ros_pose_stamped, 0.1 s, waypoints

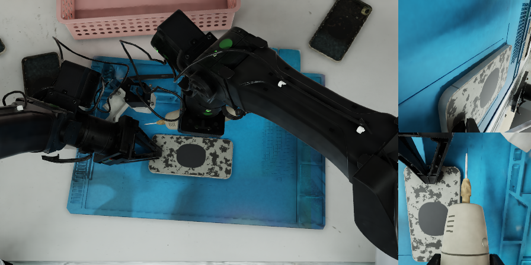R 281 -1 96, 6 18 -98, 100 -7 5, 35. L 243 71 21, -10 -80 -59, -6 -58 81, 0. Camera -5 -6 859, 32 0 -95, 0 -100 0
right_pose: {position: {x: 0.2809, y: -0.0007, z: 0.0957}, orientation: {x: -0.726, y: -0.680, z: -0.086, w: 0.046}}
right_gripper: {position: 0.0353}
left_pose: {position: {x: 0.2433, y: 0.0706, z: 0.0212}, orientation: {x: 0.889, y: -0.047, z: -0.031, w: 0.454}}
left_gripper: {position: 0.0000}

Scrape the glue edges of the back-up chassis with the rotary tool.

right_pose: {position: {x: 0.2854, y: 0.0120, z: 0.0949}, orientation: {x: -0.722, y: -0.685, z: -0.090, w: 0.037}}
right_gripper: {position: 0.0000}
left_pose: {position: {x: 0.2467, y: 0.0748, z: 0.0153}, orientation: {x: 0.900, y: -0.044, z: -0.019, w: 0.434}}
